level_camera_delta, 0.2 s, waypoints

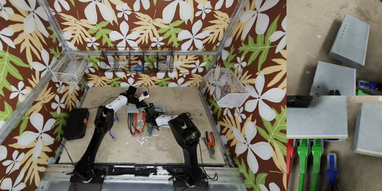R 49 871 515, -6 79 61, 100 0 9, 6. L 11 839 609, 81 59 2, 21 -26 -94, 0. Camera 886, -1 76 65, 100 2 0

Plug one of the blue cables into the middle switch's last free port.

R499492507503499500494 L500500500
